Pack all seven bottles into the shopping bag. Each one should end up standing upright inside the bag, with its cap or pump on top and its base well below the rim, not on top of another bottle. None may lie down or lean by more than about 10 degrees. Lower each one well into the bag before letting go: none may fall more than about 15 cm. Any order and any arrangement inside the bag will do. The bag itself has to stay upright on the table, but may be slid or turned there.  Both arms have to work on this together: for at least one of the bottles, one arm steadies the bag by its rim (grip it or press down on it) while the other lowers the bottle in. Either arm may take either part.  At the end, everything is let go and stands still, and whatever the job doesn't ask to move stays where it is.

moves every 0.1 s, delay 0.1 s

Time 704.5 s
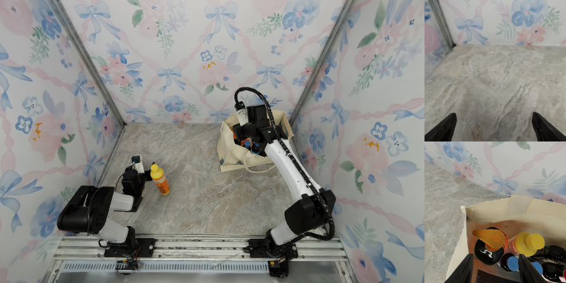C551 R532645390476561575590485541049 L414699376491529595600502509093

R470489477500492501515
R469489476500492502515
R464490474499491503508
R472492479499493502500
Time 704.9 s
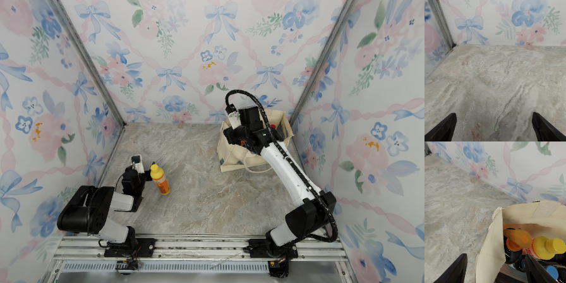C551 R522644384468562572585485550063 L414699376491529595600502509093

R472494479498493502512
R470495478498492503512
R463496475498491503506
R470496479498492503500
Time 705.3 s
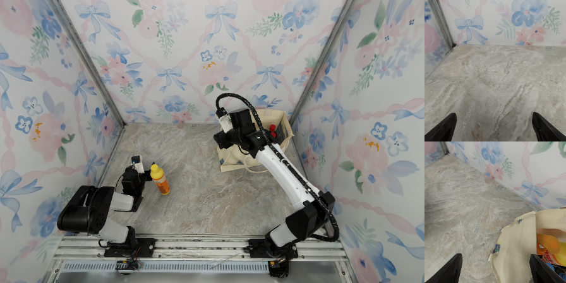C551 R512644378461562568581488558074 L414699376491529595600502509093

R471498480497493503500
R469500480497492503500
R462502477496491503500
R468503481496492502500
